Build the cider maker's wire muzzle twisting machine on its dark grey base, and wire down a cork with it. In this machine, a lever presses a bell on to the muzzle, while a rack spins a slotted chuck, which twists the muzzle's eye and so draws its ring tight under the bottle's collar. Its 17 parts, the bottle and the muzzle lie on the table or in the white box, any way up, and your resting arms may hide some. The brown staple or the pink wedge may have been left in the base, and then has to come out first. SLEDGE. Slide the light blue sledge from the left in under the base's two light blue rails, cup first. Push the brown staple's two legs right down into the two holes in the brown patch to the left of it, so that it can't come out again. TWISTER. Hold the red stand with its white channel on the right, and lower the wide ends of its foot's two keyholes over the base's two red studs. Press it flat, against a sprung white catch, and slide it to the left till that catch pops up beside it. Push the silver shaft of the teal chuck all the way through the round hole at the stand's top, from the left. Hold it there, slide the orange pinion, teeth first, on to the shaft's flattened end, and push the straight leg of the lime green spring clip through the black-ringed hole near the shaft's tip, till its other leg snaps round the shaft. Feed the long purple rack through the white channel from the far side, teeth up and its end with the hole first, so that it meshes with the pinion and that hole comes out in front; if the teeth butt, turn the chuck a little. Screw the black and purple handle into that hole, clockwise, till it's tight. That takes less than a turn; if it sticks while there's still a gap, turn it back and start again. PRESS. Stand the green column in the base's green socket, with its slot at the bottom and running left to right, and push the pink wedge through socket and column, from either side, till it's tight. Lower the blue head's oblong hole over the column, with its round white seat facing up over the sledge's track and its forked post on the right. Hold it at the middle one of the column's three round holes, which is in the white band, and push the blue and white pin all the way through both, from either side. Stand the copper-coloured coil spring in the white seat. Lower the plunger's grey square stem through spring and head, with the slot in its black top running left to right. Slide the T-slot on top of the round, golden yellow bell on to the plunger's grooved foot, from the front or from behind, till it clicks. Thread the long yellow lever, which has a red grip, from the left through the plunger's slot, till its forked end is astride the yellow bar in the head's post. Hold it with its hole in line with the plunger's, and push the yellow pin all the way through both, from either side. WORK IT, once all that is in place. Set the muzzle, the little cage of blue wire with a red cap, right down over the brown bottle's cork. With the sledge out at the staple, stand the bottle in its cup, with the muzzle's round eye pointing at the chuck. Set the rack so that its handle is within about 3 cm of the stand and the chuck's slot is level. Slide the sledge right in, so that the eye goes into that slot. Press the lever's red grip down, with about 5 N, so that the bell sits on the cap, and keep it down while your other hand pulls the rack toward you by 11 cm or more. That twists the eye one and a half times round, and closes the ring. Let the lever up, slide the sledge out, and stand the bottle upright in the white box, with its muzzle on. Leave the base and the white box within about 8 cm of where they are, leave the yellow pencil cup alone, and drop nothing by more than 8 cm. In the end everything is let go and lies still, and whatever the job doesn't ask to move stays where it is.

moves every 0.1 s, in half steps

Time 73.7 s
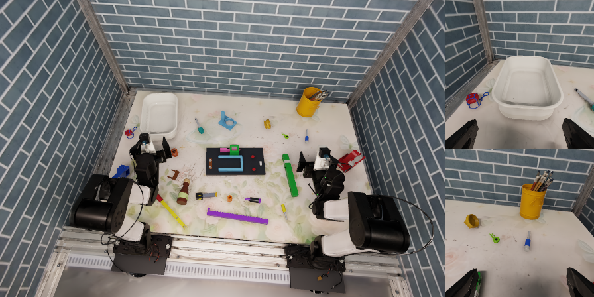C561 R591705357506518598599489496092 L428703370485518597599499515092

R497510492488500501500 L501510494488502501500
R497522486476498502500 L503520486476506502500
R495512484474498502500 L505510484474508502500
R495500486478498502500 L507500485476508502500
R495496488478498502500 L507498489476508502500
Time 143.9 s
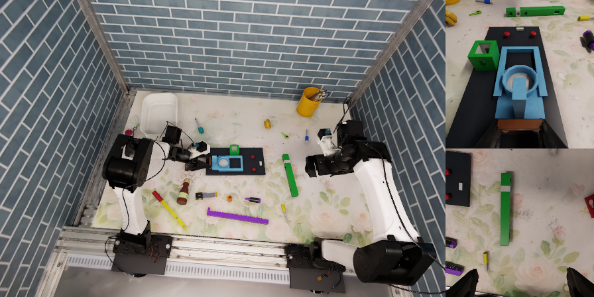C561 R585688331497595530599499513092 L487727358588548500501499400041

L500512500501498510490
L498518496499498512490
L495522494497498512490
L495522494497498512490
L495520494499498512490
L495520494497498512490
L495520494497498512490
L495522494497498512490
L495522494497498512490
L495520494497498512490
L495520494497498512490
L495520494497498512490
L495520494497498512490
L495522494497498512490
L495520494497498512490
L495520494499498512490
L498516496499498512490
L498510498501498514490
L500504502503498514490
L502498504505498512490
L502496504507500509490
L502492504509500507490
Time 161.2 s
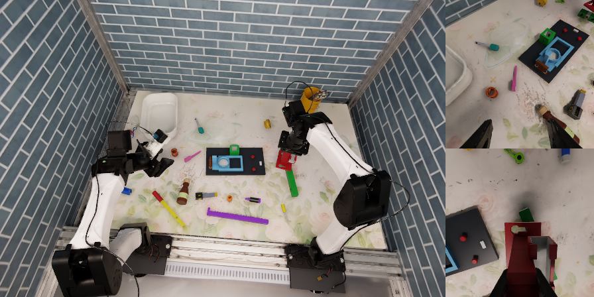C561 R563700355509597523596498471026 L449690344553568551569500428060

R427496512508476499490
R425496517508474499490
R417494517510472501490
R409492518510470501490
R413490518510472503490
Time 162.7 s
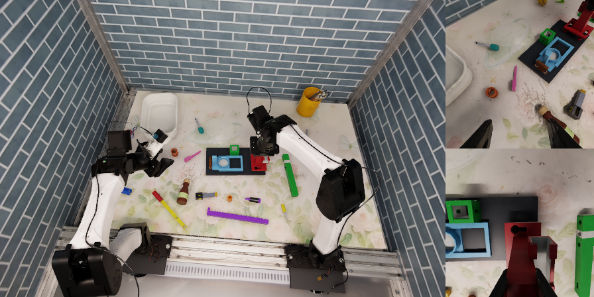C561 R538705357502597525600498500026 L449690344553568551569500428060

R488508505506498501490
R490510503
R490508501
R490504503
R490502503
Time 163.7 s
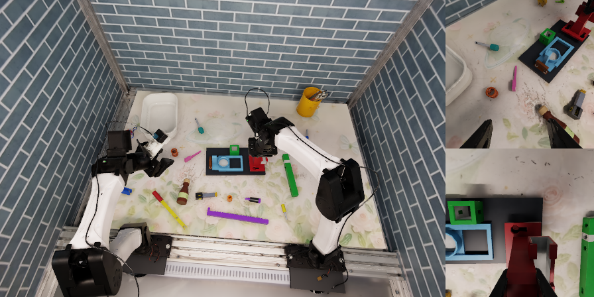C561 R537707357501597526600499501026 L449690344553568551569500428060

R500496504
R502494504
R502496502
R502496502
R502496502
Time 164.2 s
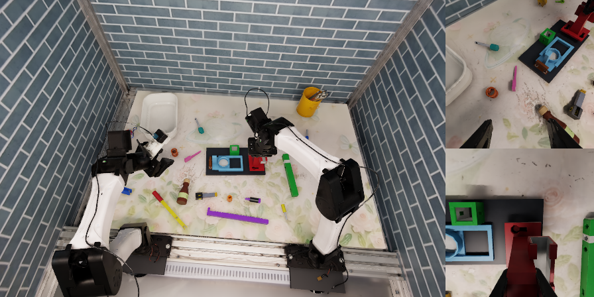C561 R537707357501596526600499501026 L449690344553568551569500428060

R502496500
R502496500
R502496500
R502496500
R504496502
R508496503502502502490
R508500501
R506502499
hold
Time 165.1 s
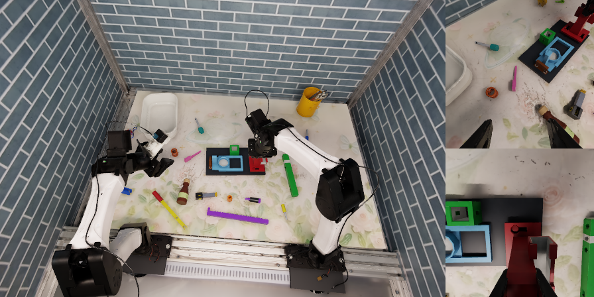C561 R537709357501596526600498501026 L449690344553568551569500428060

R502492502
R502490502
R502490502
R502490502
R502492502
R502496502
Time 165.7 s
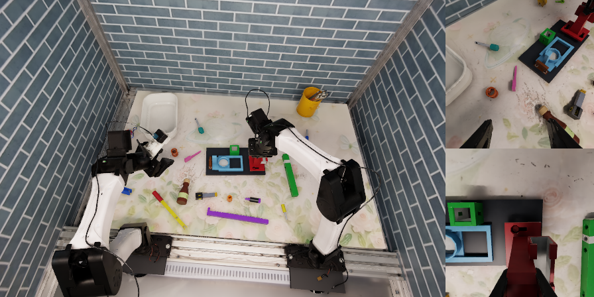C561 R537708357501596528600499501026 L449690344553568551569500428060

hold
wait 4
R500504498
R500506498
R500508498
R500506498
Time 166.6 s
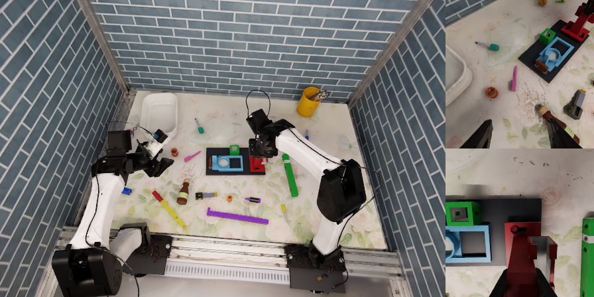C561 R538709357501596527600499500026 L449690344553568551569500428060

R498506502
R498508502
R500506502
R500506502
R500504502
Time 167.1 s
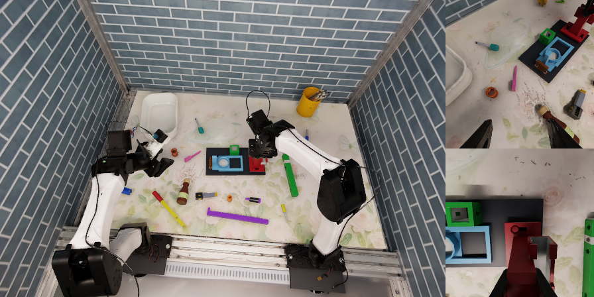C561 R537709357500596528600500500026 L449690344553568551569500428060

R500504502
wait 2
R500506502
R500510502498500500490
R500516498496500498490
R502518496
R502518496
R502518496
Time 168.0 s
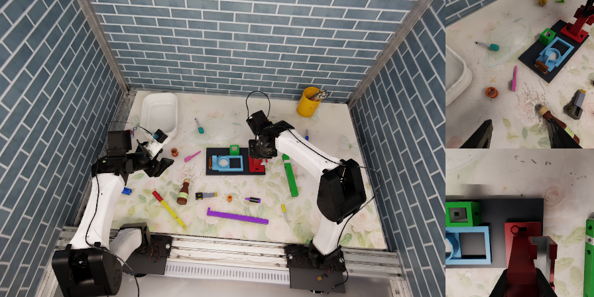C561 R537710357500596527600500500026 L449690344553568551569500428060

R502514498
R502514498
R502514498
R502514498
R502514498
R502512498
R502512498
R502510496
R502506496
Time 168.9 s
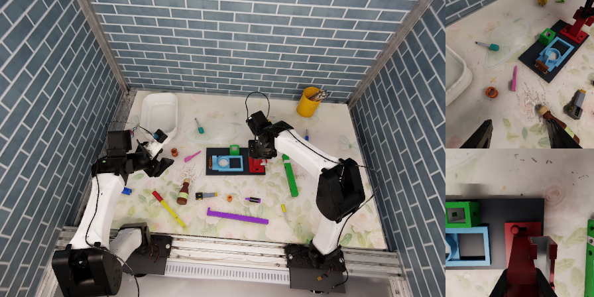C561 R537711357500596527600500500026 L449690344553568551569500428060

R502504496
R502504496
R502504496
R502504496
R502504496
R502504496
R502504496
R502504496
R502504496
R500500500498500502490
R498496502501500506490
R496496500
R492496499500498504490
R490496499
R488496499
R486496499
R484496499
R480496500
R476496500
R476496500
R474496502
R470496501
R466496501
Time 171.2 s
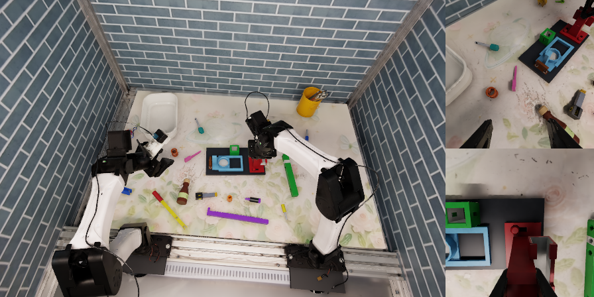C561 R537711357501596527600499500026 L449690344553568551569500428060

R462494503501498508490
R458494504503498510490
R456492504503498512490
R458492504503498512490
R460492503503498512490
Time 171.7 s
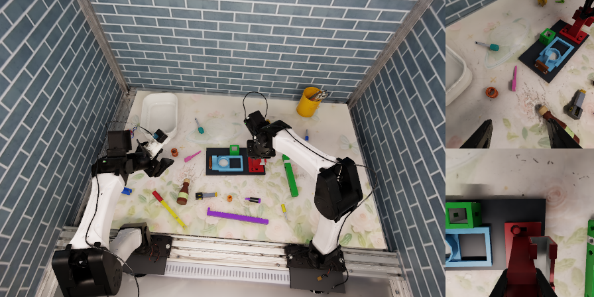C561 R536711357502596527600498501026 L449690344553568551569500428060

R462494503503498512490
R462494503503498512490
R462494503503498512490
R462494503503498512490
R464494503501498510490
R466494505501498510490
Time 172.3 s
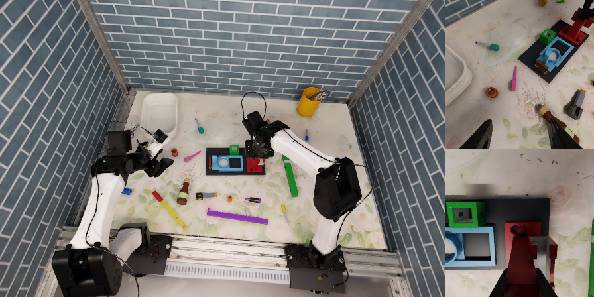C561 R534711357501596527600499501026 L449690344553568551569500428060

R474494504503498510490
R488492505503498508490
R488492505503498508490
R488494505503498508490
R488494503503498508490
R488494505503498508490
R488494505503498508490
R488494505503498506490
R488494503503498506490
R490494505503498506490
R490494505503498506490
R496496502502500502490 L502498524504484498500
R504498500502500498490 L504496548506466497500
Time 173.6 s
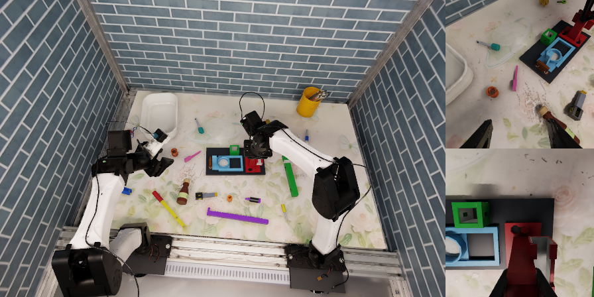C561 R533711357500596527600500500026 L449690345552568552571500430060

R504498502502500498514 L514498569510452497500
R504498500502500498505 L519502579512442497500
R506498499502500496516 L520504589514436495500
R514498501501502492510 L518502595515430493500
R516498499501502490508 L514504595515430493500
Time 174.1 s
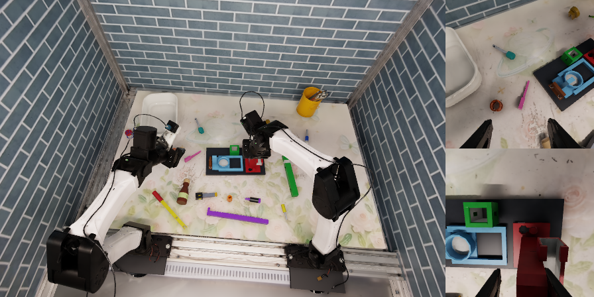C561 R531711357495596526600505501045 L457693356536567565587501451060

R526500496501502486500 L512502591517432492500
R527488490499502484500 L512506587519432492500
R529476483497502484500 L516506587521434492500
R527452482501500484500 L520508589523434492500
R524430480503498486500 L522506590525436490500
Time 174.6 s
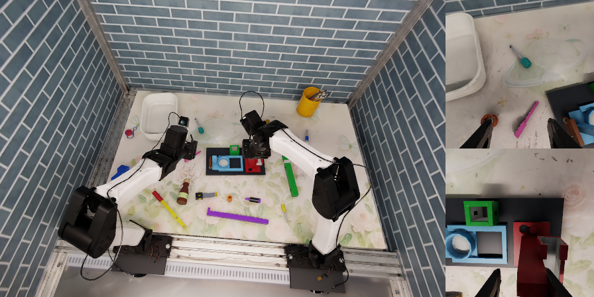C561 R531710357496597526600504502045 L464702368513566574598503481060

R525430482503498488500 L510492573525448490500
R537426483513490493500 L510500565523452490492
R549424484524482496500 L514508563521454492492
R553432485526480498500 L519514559518460494495
R575446481528478494500 L523530554514460497495
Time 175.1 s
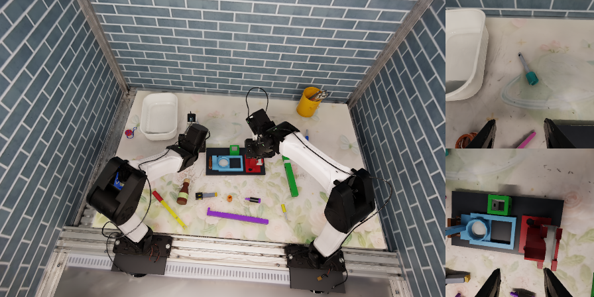C561 R530700354485593534599511513045 L469710378495563578600502505052

R590468478527476490500 L519534553514460497495
R600486475523480486500 L518532551514462497500
R604480471525476486500 L520538548514462499500
R602474469529472489500 L518540547512462499500
R588482472523478488500 L513528537512468499500
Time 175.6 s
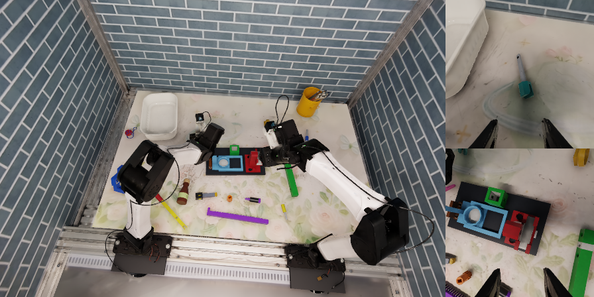C561 R543696348474586545594512531045 L475720388482561577597500523048

R590482468523476488500 L509528531508470501494
R589484464525472490500 L506530528506472503494
R583496465517478488500 L506524524506476503500
R587494460519478488500 L497520508503484506500
R583492461519476492500 L488512495501488508500
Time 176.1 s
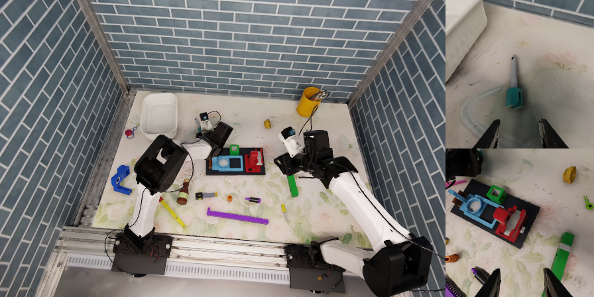C561 R554692343463576553587509548045 L478724393474559576594498533043

R575504461513482491500 L486504497503492508500
R575502459511486491500 L490502499503492506500
R563504460509486491500 L490502499503494506500
R561512461505490492500 L490504499503494506500
R557514463501494490500 L492504499503496506500
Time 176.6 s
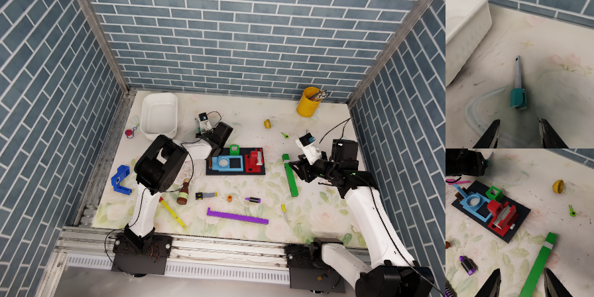C561 R565689340456567560582504557045 L477724392471558576593499536043

R547516462497494492500 L496504498
R545520462495496492500
R541522462493500493500
R535524463491500493500
R533524465489502493500
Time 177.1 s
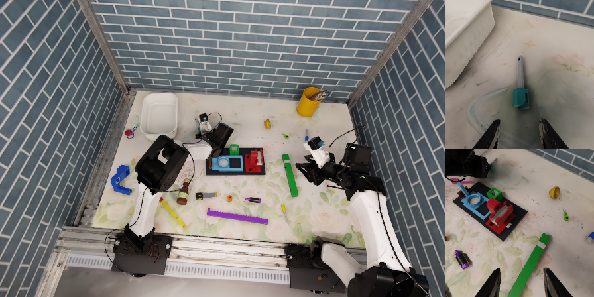C561 R570687339452562562579500561045 L477725392470557576593501537043

R535524467487504493500
R533526467485506493500
R531526465485506493500
R527526468485506493500
R521526470483506493500
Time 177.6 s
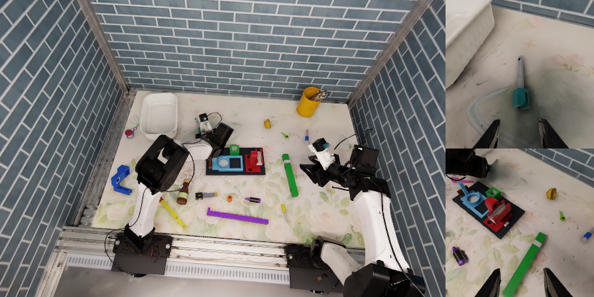C561 R573687338451561563578498562045 L477725392470557576593501537043

R517528470483508493500
R517528470481508494500
R520528472481510494500
R520528472481510494500
R518526474484510495500
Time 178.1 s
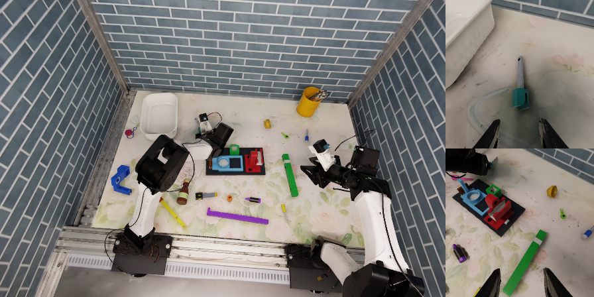C561 R574687337452562562578498562045 L477725392470557576593500537043

R512522479486508495500
R509518483488506497500
R505514490490502499500
R502506496
hold
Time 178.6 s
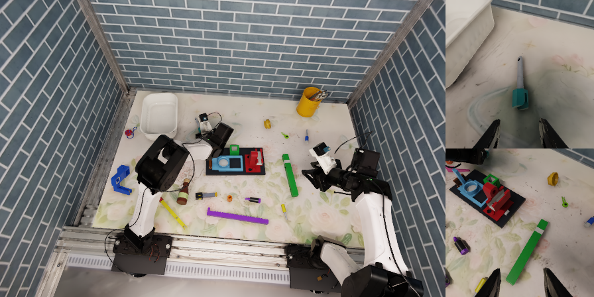C561 R575690334455567559580501560045 L477724392470557576593500537043

hold
R500496504
R498496504
R498494504
R500494504
R500494504
R498494504
R500492504
R500492504
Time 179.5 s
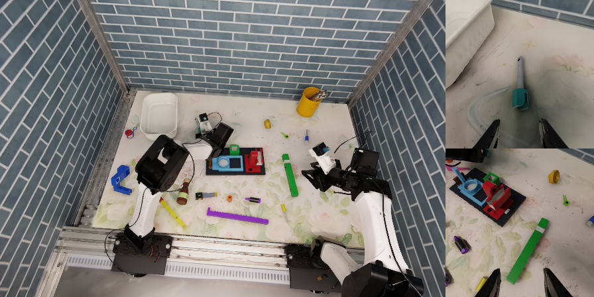C561 R575691334455567558580502560045 L477724392470557576593500537043

R498494504 L495510516
R498496502 L490518529
L491520533500502498500
L489514537
L491502537
